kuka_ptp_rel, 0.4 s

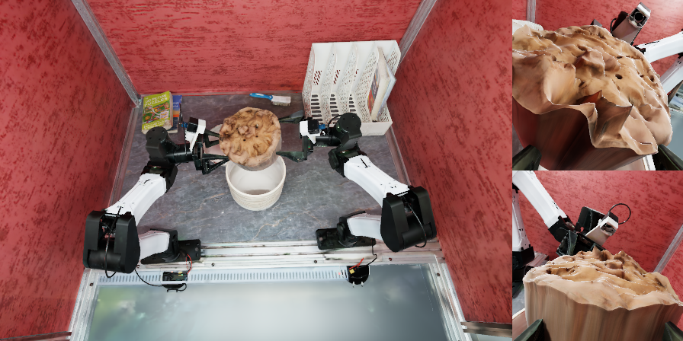R joints 14 69 37 45 -73 -8, 239 -81 319, 7 100 5, 93 -8 35, 89. L joints -12 69 34 32 74 -14, 239 86 277, 6 -100 -2, -96 -7 28, 87. Camera -198 18 957, 46 -3 -89, -8 -100 -1

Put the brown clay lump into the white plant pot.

R: PTP_REL {A1 -0.18, A2 -8.38, A3 -9.33, A4 0.51, A5 1.08, A6 -0.60}
L: PTP_REL {A1 -4.05, A2 -4.33, A3 -7.72, A4 4.25, A5 -3.53, A6 0.01}
L: GRIP(86.1)
